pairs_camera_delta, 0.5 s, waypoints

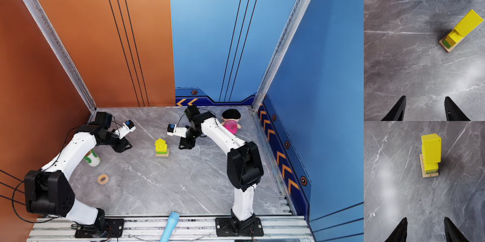R 0 115 881, -47 52 72, 17 -74 65, 52. L -279 115 871, 36 30 88, 69 55 -47, 53. Camera 899, -1 -65 -76

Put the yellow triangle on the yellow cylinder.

R: position x=+1 y=-3 z=-10 rotation rx=+0.7 ry=-0.8 rz=+0.2 grip=+1 | L: position x=+0 y=+0 z=+0 grip=+1
